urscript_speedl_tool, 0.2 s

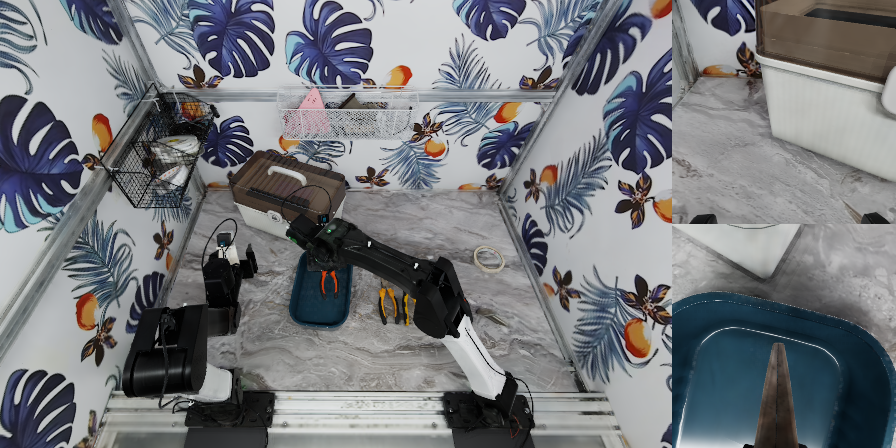R -20 769 486, 0 91 43, 100 -4 8, 18. L -275 749 514, -9 23 97, 100 0 9, 63. Camera 882, 0 78 63, 100 -1 0

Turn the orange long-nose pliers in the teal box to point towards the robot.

speedl(in_tool([-0.038, -0.017, -0.029, 0.52, -0.13, -1.20]), a=5) # right
rq_move(255) # right
speedl(in_tool([0.000, 0.000, 0.000, 0.00, 0.00, 0.00]), a=5) # left
rq_move(81) # left
